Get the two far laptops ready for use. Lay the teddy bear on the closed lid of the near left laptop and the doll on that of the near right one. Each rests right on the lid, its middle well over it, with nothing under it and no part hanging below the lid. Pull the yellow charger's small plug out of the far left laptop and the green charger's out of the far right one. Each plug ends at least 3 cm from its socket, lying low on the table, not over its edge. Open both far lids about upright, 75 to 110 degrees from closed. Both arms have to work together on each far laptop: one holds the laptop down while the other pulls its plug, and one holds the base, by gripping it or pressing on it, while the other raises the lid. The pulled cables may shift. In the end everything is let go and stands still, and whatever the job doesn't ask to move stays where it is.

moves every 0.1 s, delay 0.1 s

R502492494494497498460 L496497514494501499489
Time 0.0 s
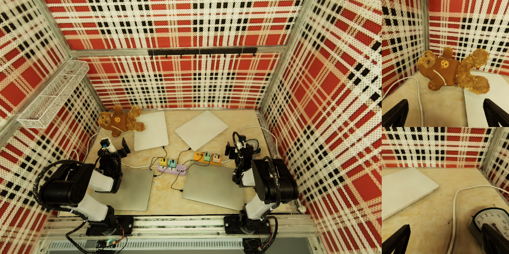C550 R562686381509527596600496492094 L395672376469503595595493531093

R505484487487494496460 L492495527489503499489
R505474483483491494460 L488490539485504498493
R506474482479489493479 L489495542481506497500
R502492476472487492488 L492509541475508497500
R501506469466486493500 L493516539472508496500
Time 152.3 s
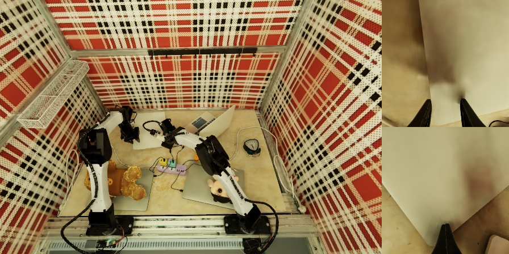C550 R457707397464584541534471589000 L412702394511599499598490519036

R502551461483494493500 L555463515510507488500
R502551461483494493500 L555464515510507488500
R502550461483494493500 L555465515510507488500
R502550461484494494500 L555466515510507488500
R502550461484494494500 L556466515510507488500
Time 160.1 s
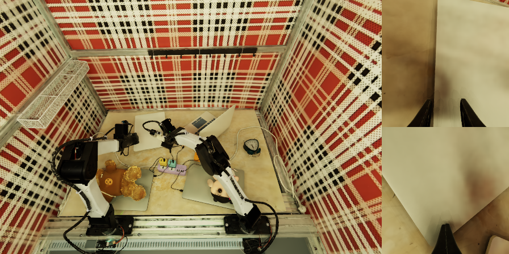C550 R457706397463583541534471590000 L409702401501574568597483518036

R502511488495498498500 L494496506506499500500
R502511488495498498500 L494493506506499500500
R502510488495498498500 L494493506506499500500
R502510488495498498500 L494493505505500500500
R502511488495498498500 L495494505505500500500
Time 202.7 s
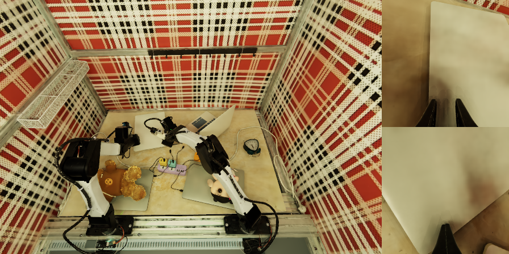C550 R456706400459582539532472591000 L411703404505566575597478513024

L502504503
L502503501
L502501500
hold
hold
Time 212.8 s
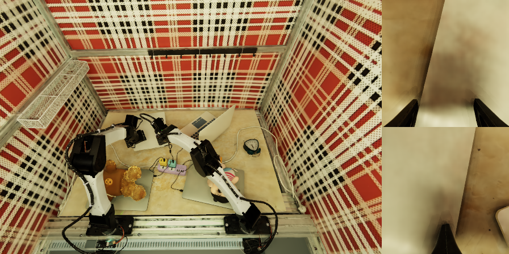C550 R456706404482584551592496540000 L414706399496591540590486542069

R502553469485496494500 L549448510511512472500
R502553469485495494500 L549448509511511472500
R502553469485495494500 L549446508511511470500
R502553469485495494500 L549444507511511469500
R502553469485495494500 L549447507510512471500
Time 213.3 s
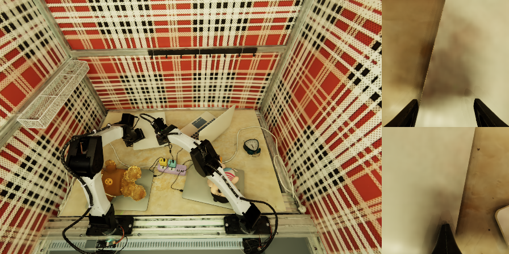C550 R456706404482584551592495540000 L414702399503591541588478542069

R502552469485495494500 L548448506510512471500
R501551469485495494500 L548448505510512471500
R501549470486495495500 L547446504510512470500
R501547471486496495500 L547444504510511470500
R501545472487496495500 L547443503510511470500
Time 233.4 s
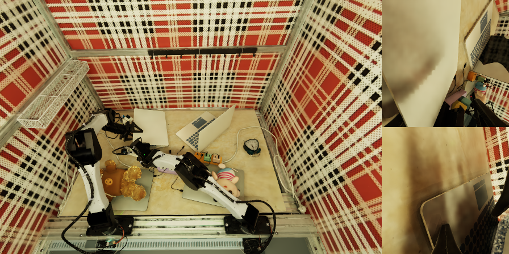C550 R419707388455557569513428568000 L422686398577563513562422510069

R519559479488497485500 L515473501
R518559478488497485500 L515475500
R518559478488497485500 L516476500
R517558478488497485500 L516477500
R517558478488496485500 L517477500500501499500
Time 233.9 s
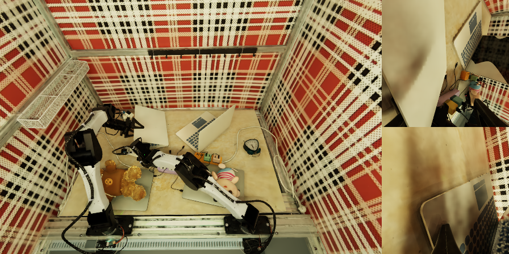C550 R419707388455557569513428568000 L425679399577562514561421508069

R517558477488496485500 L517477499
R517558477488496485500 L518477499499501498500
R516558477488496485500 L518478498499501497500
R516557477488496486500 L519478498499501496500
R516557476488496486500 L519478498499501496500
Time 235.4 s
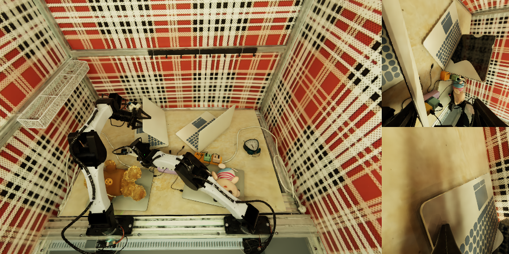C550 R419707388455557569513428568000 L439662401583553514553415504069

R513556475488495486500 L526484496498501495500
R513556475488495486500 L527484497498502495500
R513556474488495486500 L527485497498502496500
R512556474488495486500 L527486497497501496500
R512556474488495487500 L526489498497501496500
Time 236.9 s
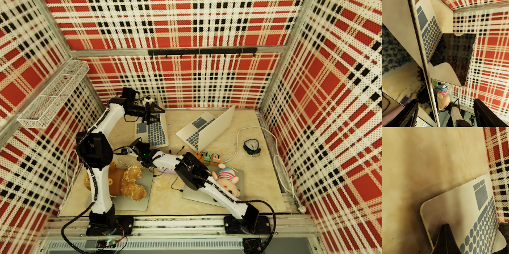C550 R419707388455557569513428568000 L460653404590542512542409502069

R512547478490496488500 L517508500496498500500
R510539481491497490500 L511510500496498501500
R510533483492497491500 L506511500496497502500
R509529485493498492500 L503512501496497503500
R509526486494498493500 L499513501496497504500
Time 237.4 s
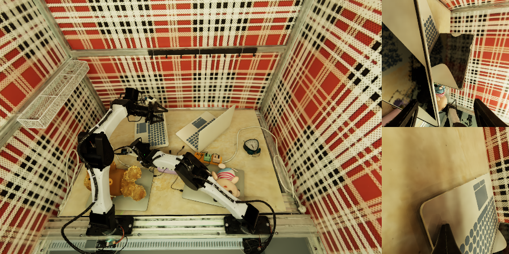C550 R419707388455557569514428568000 L463653404591540512540408503069

R509523487494498493500 L495514501496496505500
R508521488495498493500 L493515501496496506500
R508519489495499493500 L490515502496495507500
R508516490495499494500 L488516502496495507500
R507514491496499494500 L487516503496495508500
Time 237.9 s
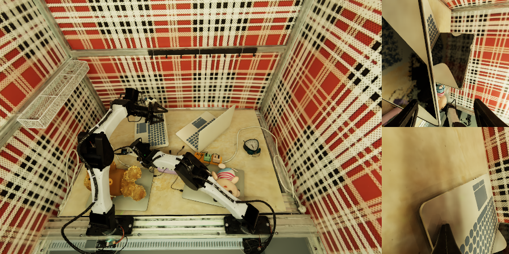C550 R419707388455556569514428568000 L463654404591540511540409505069

R507513491496499495500 L486516504497495508500
R507513491496499495500 L487515505497494508500
R507512491496499495500 L488515506498494507500
R508513491496499494500 L490514506498495507500
R508513491496499494500 L491514506498495507500
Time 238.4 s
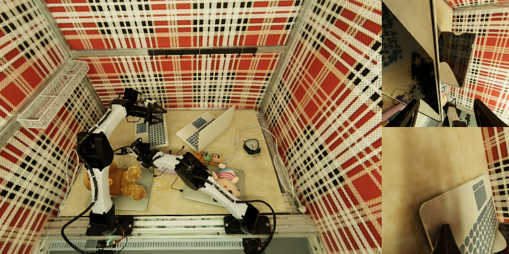C550 R419707388454555570515427567000 L462654403590541511541409506069

R508513491495499494500 L491514506498495507500
R508513491495499494500 L491514506498495507500
R508513491495499494500 L492513506498495507500
R508513491495499494500 L494511504498496505500
R507513491496499494500 L496509503499497504500
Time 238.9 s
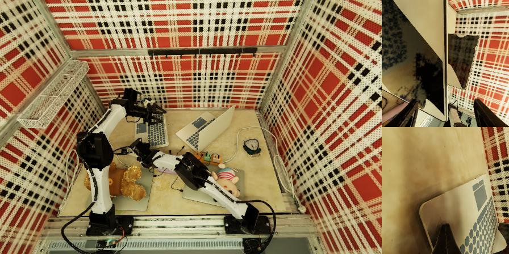C550 R419707388454555570515427567000 L461656404589545513544411508069

R507513491495499494500 L498506501
R508513491495499494500 L499505500
R508513491495499494500 L500503499
R507513491495499494500
R508513491495499494500
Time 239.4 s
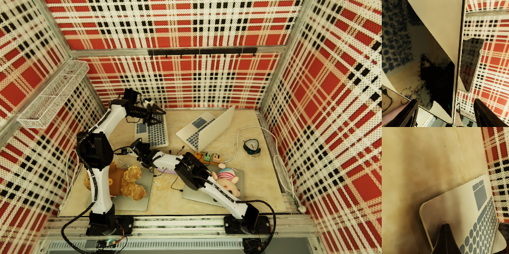C550 R419707388454555570515427567000 L460658404587548514547412510069

R508513491495499494500
R508513491495499494500 L501498500
R508513491495499494500 L501497500
R507513491495499494500 L501497500
R508513491495499494500 L501497500
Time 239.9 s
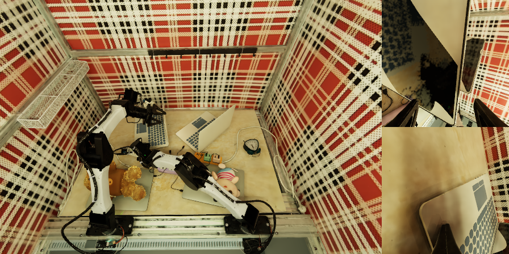C550 R419707388454555570515427567000 L460658404587548514547412510069

R508513491495499494500 L501497500
R508513491496499494500 L501497500
R504500496497500495500 L490497498
R501487500498500497500 L479497496
R503478499498500497500 L467498493
R505470498 L461499491
R507460497 L461500488
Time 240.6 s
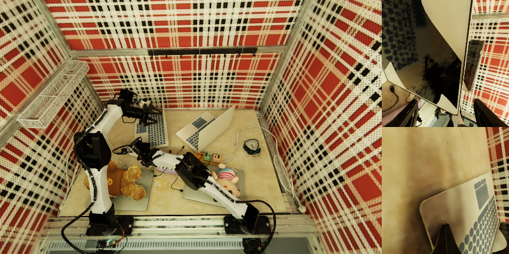C550 R419707388456559568512429569000 L453658405586548517547412510069

R508452496 L466501486499504498500
R509446495 L472499487499504498500
R503446497503500503500 L484499489499504498500
R499441498504500505500 L488504491498504498500
R496436499505500507500 L491507492497504498500
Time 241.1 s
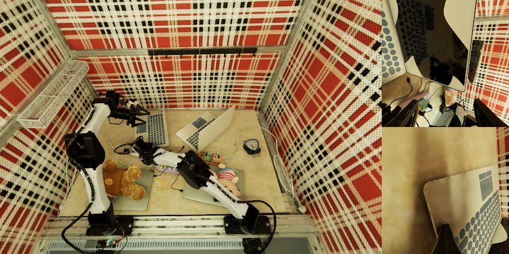C550 R425707386462565565507432573000 L439656401586549517548413508069

R495433499506500508500 L489507494497503497500
R494431500507500509500 L488509496496502497500
R492428502508500511500 L490513497495502497500
R490428503508500512500 L495513498495502497500
R488428504509500513500 L499514499495502497500
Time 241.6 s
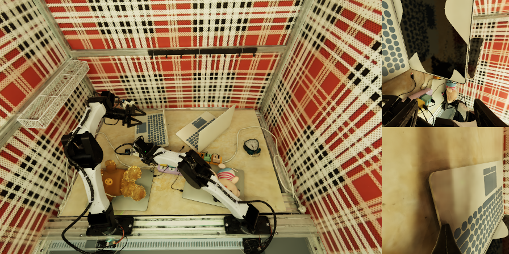C550 R427707385464569563504433575000 L434655400586548518548413506069

R486428505509500513500 L501513499495502497500
R485428505509500513500 L502513500495502497500
R485428505509500513500 L502513500495502497500
R485428505510500513500 L501513501495501497500
R485429506510500514500 L501512501495501497500
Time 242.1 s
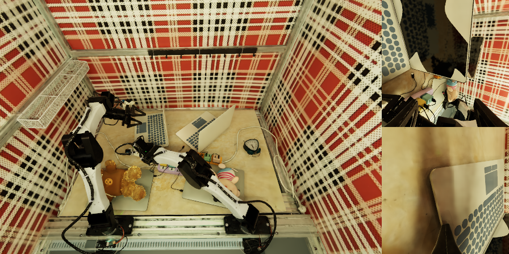C550 R428707385465569563504434575000 L434656400586548516548412506069

R486432505509500513500 L498507499497500498500
R489443505508500511500 L494502498
R494461503505500507500 L491498498
R496478501503500504500 L492498498
R497487501502500502500 L495499499
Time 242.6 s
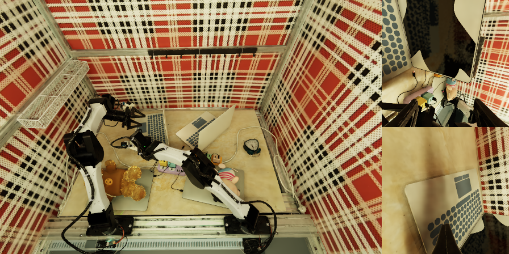C550 R425691386458561567511430571000 L432658400587547515546412509069

R497488501502500502500
R497488501502500502500
R497488501502500502500
R497488501502500502500
R498489501
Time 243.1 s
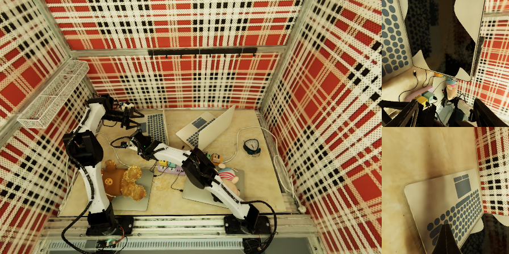C550 R425690386458561567511430570000 L432658399587547515546411509069

R498491500
R499492500
R499493500
R499495500
R499497500
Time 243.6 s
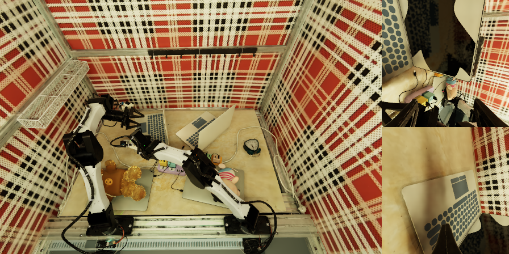C550 R425688387458560568512429570000 L432658399587547515546411508069

hold
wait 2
R499500499500500500540
R499500499500500500540
R499500499500500500536
R500501499500500500512
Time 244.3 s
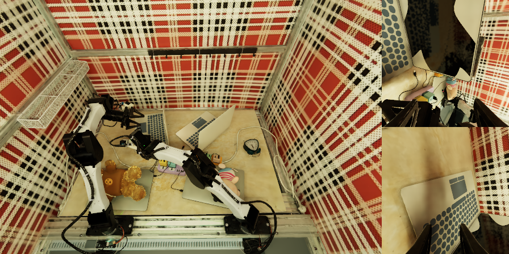C550 R425687387458559568512429569041 L432658399587547515546411508069

R500502500500500500506
R501502501
R501502500
R501503500
R501503500
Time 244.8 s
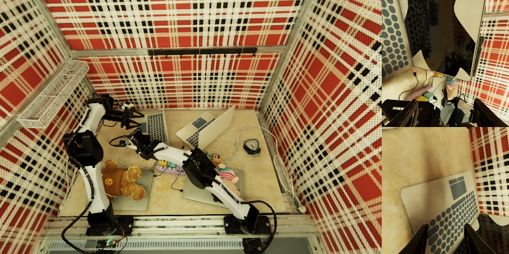C550 R425687387457559568512429569049 L432658399587547515546411508069

R501503500
R501503500
R501503500
R501503500
R501503500
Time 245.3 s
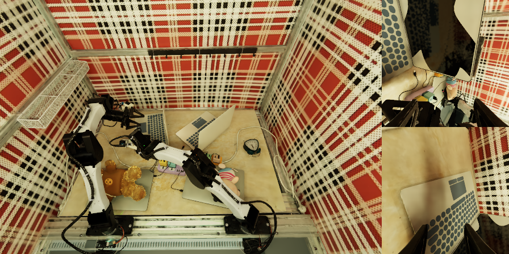C550 R424687387457559568512429569049 L432658399587547515546411508069

R501503500
R501503500
R501503500
R501503500
R501503500
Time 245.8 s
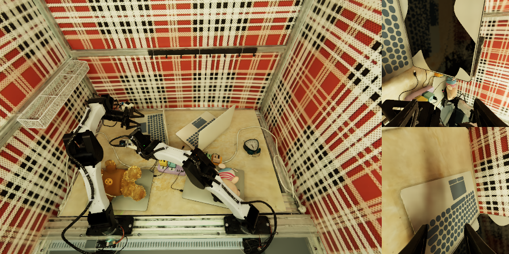C550 R424687387457559568512429569049 L432658399587547515546411508069

R501503500
R501502500
hold
hold
hold
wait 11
done
